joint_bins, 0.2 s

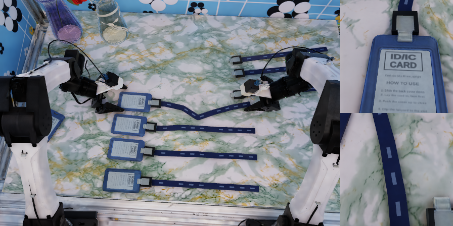R joints -7 129 90 -62 -43 -109, 389 -241 30, -4 70 -72, 99 10 3, 44. L joints 1 136 91 -50 57 96, 412 168 13, -5 -84 -55, -100 5 0, 80. Camera 3 -5 852, 39 1 -92, 1 -100 -1

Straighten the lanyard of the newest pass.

128 127 128 128 128 128 122 128 128 128 128 128 128 222
